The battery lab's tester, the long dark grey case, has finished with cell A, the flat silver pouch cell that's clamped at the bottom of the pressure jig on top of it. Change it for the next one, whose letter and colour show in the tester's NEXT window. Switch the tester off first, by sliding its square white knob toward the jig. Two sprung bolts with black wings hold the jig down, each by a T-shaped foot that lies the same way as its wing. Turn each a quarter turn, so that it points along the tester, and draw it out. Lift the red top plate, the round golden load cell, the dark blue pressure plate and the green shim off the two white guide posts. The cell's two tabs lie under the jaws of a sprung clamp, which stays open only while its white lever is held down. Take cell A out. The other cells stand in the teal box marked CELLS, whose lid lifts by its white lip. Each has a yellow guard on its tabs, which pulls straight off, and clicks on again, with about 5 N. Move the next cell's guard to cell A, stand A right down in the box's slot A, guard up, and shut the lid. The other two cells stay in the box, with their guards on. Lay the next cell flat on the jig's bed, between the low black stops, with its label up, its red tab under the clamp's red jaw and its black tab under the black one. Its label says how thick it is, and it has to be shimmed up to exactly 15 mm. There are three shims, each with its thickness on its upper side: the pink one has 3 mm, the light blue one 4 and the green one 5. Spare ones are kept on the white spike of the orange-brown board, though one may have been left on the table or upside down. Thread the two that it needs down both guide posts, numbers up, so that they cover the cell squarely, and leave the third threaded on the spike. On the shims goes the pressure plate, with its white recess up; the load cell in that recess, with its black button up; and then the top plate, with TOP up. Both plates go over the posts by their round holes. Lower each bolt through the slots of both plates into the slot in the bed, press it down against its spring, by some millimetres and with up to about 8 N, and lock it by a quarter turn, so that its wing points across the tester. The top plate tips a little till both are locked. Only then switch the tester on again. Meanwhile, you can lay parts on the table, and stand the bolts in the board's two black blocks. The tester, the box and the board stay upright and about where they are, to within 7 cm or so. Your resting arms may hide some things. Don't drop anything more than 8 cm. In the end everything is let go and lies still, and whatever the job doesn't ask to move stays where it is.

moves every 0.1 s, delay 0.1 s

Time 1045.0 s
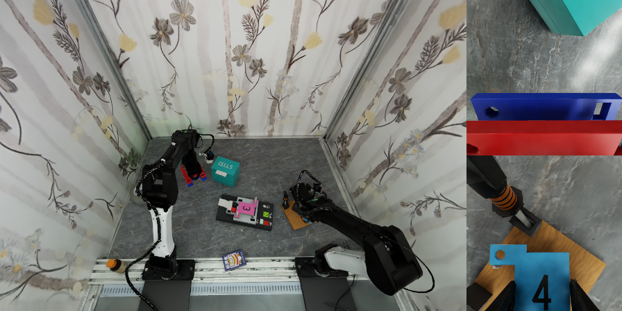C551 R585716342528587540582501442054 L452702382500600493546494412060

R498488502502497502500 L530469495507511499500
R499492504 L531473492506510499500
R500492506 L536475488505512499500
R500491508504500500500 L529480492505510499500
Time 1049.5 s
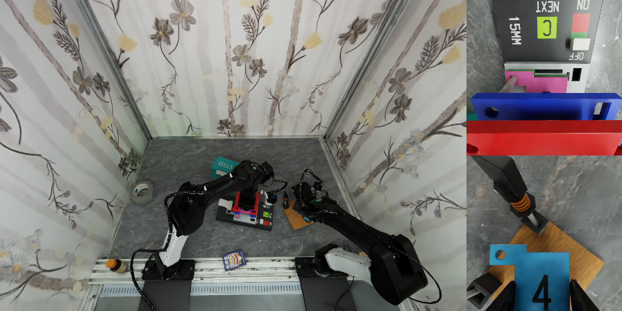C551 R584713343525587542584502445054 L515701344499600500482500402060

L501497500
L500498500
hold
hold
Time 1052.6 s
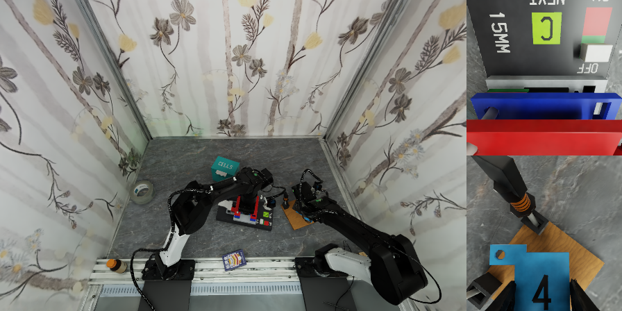C551 R584713343525587542584502445054 L516713344498600499482498402060

hold
hold
R498503498500497500500 L499500499499500501520
R496506495499495500500 L499500499499500501520
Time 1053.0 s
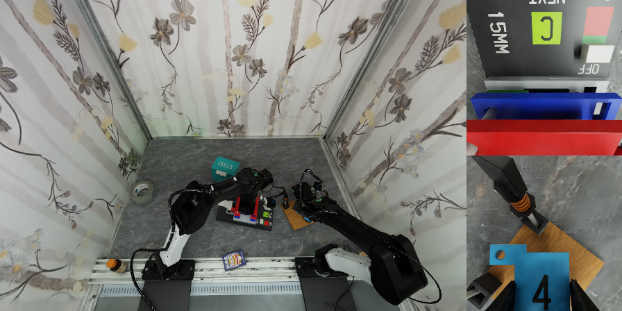C551 R584713343525587542584502445054 L516713344498600499482498402067

R496506495499496500500 L499500499500500500513
R498506494499497500500
R499506494499497500500
R499507493499497500500
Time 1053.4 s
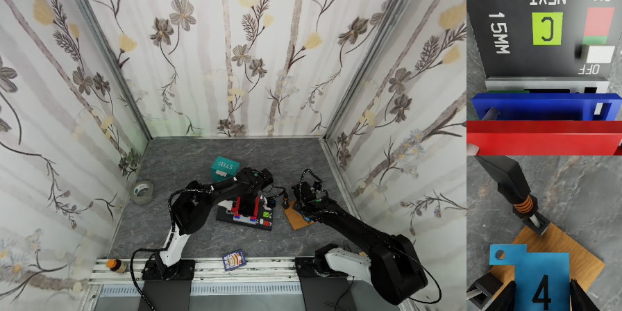C551 R584713343525587543584502446054 L516713344498600499482498402080

R499507493499497500500 L499486499
R499507493 L499471499
R498505495 L492459497
R498502498 L486452494
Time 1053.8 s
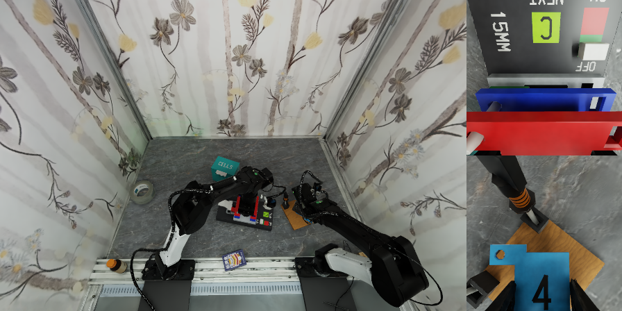C551 R584714342525587542585502447054 L516710344498600499482498402080

R498501499 L478454490
L469459488
L462466487
L456474485
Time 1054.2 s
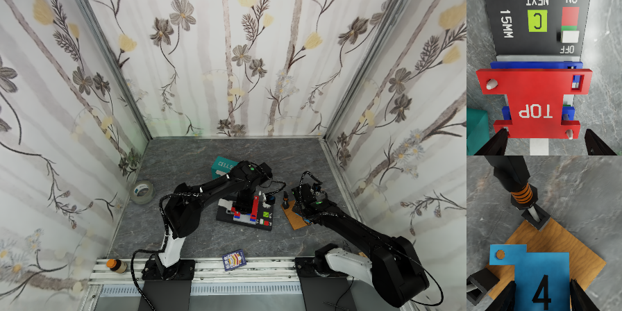C551 R583715342524587543586502448054 L511698341499600499482499402080

L464484489
L465488490
L463491488
L456491485
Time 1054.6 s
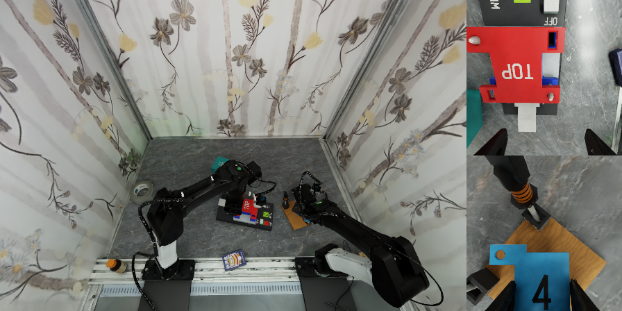C551 R583715342524587542586502448054 L500693337498600499483498402080

L467489491
L468490490
L464494488
L456496485
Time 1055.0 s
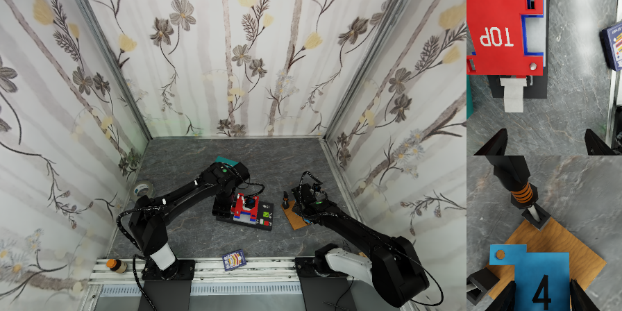C551 R583715342524587543586502448054 L488690332498600499483498402080

L466494490
L467495489
L464499487499503501500
L458501484498502502500
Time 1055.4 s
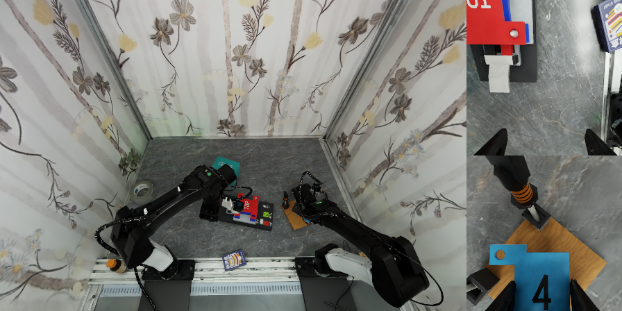C551 R583715342524587543586502448054 L478689329499600499483499401080

L466499487
L472501489499503501500
L476505490498503501500
L476508491498503502500
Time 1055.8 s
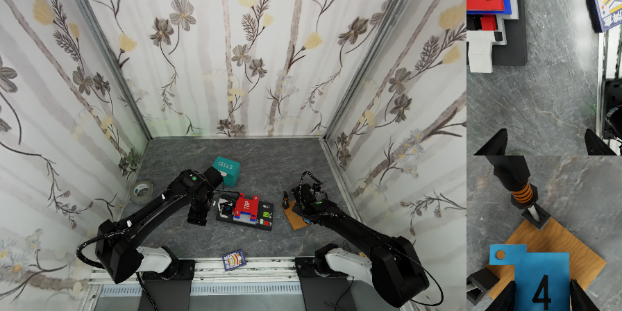C551 R583715342524587543586502448054 L468689325499600499483499401080

L480506492
L484505493
L486504495
L487504496
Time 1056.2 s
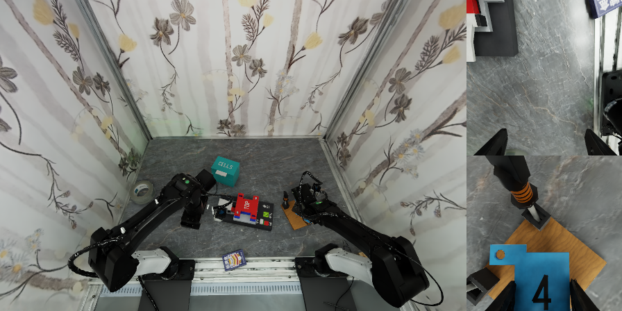C551 R583715342524587543586502448054 L464690323498600499482498402080

L487503496
L488503496
L488503496
L491503497
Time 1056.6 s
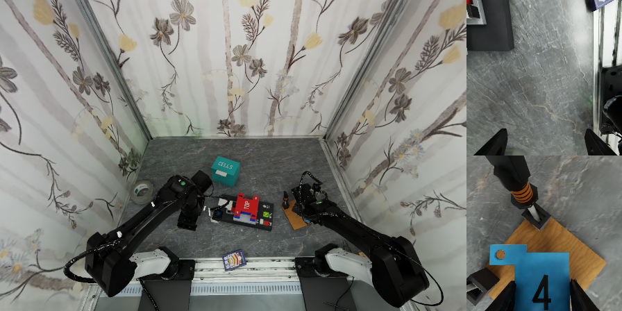C551 R583715342524587543586502448054 L461691322499600499482499402080

L493503498
L495502499
L495502499
L496501499
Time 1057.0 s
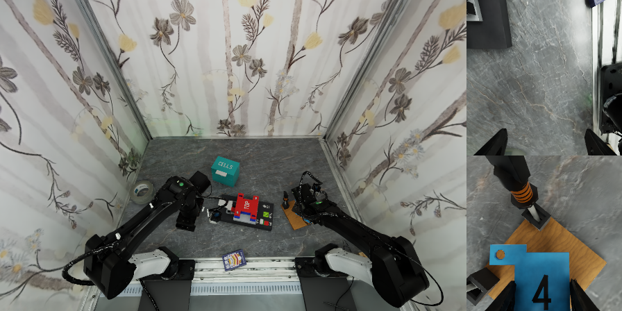C551 R583715342524587543586502448054 L460691322498600499481498402080

L496501499
L497501499
L497501499
L498500499
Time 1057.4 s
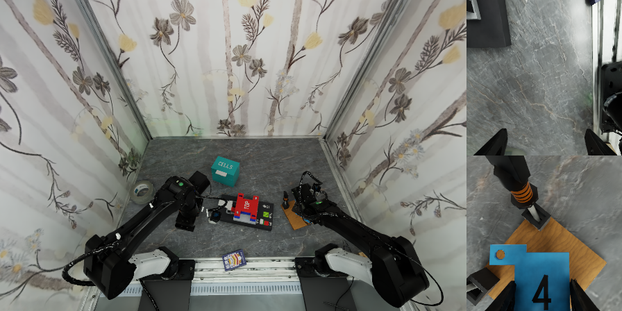C551 R583715342524587543586502448054 L459692322498600498481498402080

hold
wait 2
R500503500
R499505499
R499505499
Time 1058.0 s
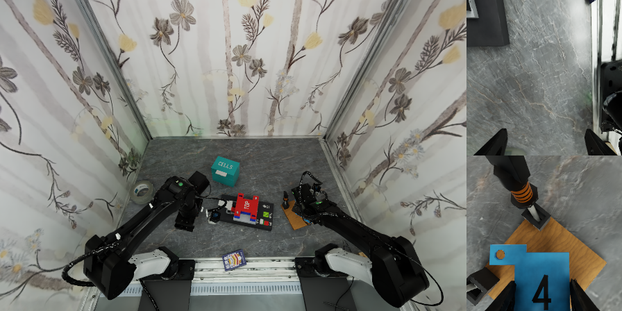C551 R583715342524587542586502448054 L459692322498600498481498402080

R499504500
R500505502
R500507502
R500510502
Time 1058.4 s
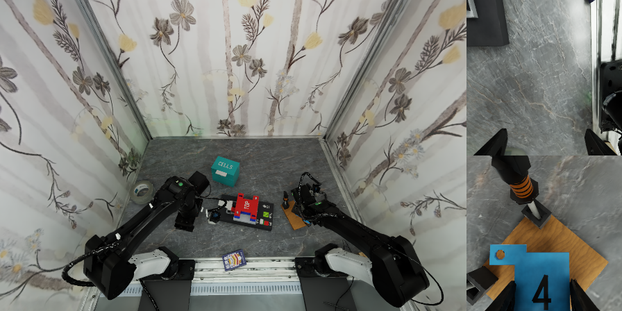C551 R583716341523587542586502449054 L459692322497600498481497402080

R500511502
R500512503
R500513502
R500513501
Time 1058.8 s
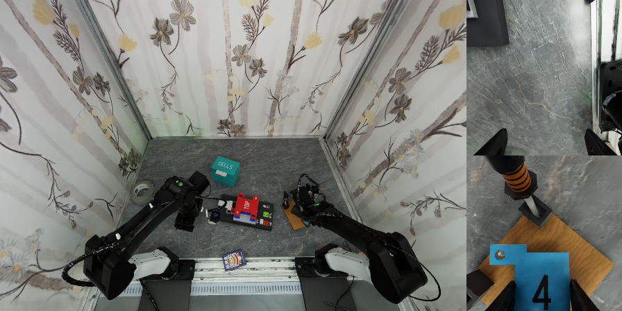C551 R583719341524587543586502449054 L459692322497600498481497402080

R500512501
R500511501
R499511501
R500511501
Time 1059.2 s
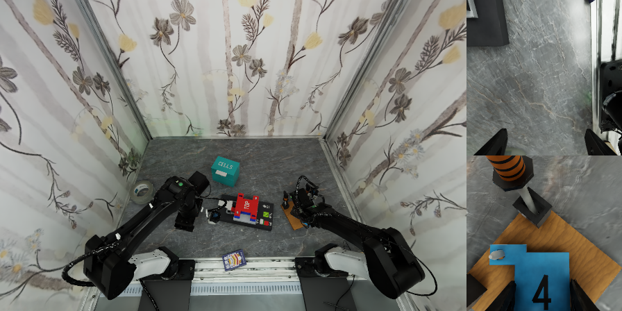C551 R583723341524587543586502449054 L459692322497600498481497402080

R499509501
R499506501
R499503501
R500502501
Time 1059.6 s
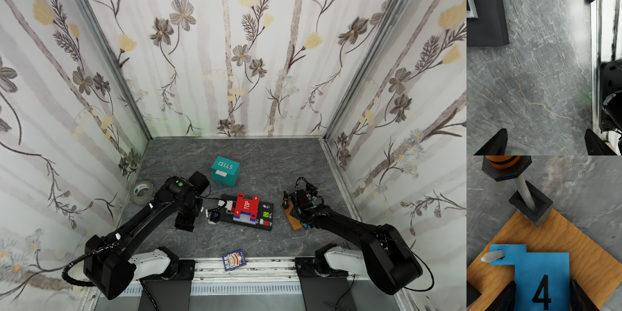C551 R583724341524587543586502449054 L459692322497600498481497402080

R500502500
R500502500
hold
hold
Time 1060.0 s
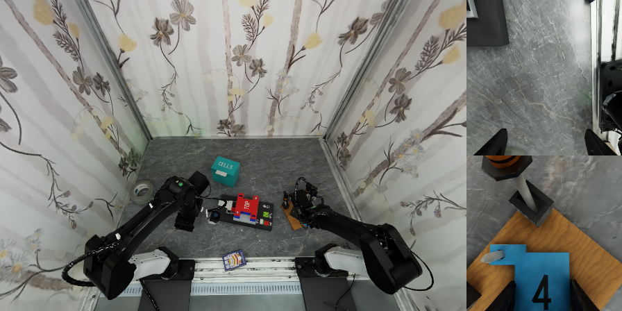C551 R583725342524587543586502449054 L459692322497600498481497402080

hold
hold
R500501499499500500514
R500501499499500500509
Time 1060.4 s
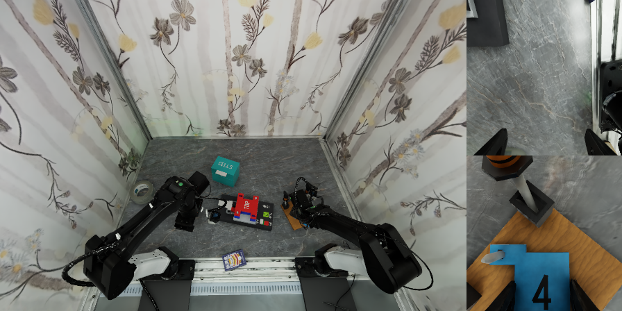C551 R583725342524587543586502448055 L459692322497600498481497402080

R500500499499500500505
hold
hold
hold
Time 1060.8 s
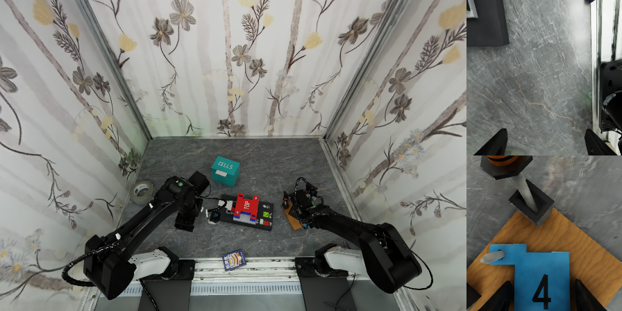C551 R583725342524587543586502448063 L459692322497600498481497402080

hold
R500486500
R500472500
R498458501497494500500
R497450503495489501500
R497456500490483499494
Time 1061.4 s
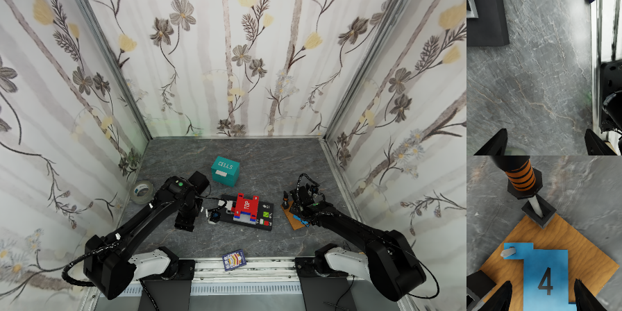C551 R582717343522588543587503450063 L459692322498600498481498402080

R497464497485479498494
R493469496483476498489
R490471498482474498492
R486472500482473499491
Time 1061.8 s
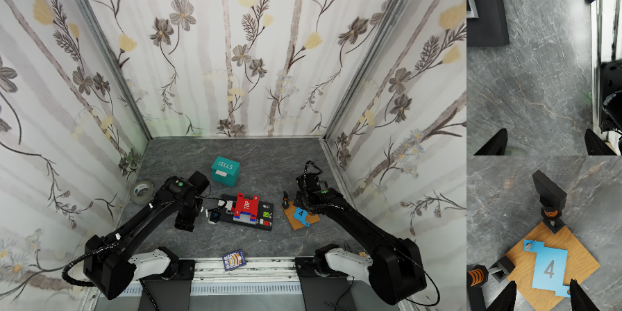C551 R580703345513593535594499467050 L459692322498600498481498402080

R484473501483473499495
R482474502483473500493
R482475503483474500495
R480477505483474500493
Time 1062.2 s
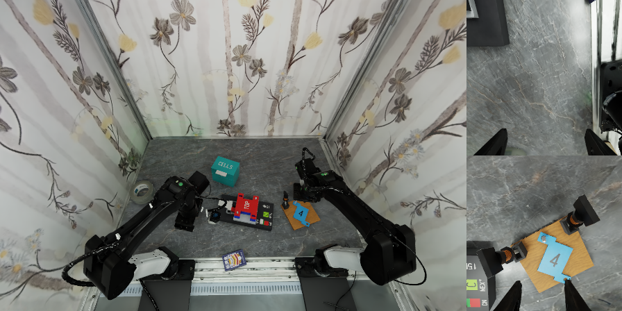C551 R574694349506597523600496491041 L459692322498600498481498402080

R479478505483474500495
R480484504484475500500
R482488501486478500500
R484492498487480500500
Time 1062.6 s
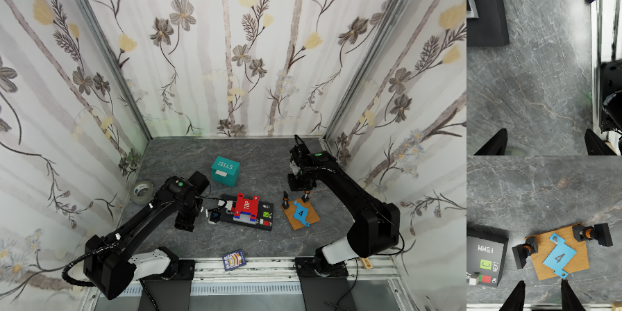C551 R568689355502599511599497512036 L459692322498600498481498402080

R489494495491485500500
R492499495493489500500
R494502495494491500500
R494504497494491501500
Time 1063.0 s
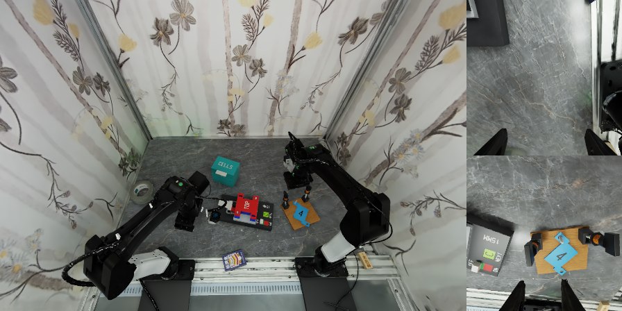C551 R566689355501600504598498522036 L459692322498600498481498402080

R493504500495491501500
R493504500496492501500
R493504500496492501500
R494502500497493501500
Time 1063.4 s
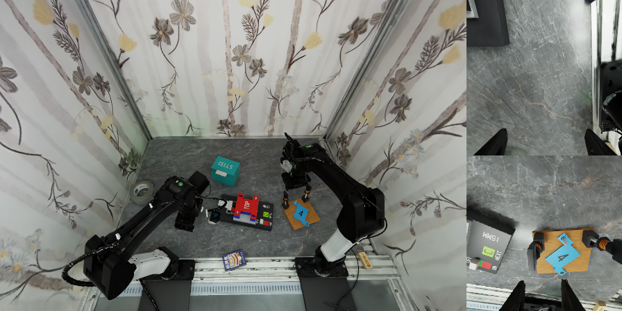C551 R565691355501600500596499527036 L459692322498600498481498402080

R495500500498494501500
R496497499499496501500
R496496499500496501500
R497496499500497501500
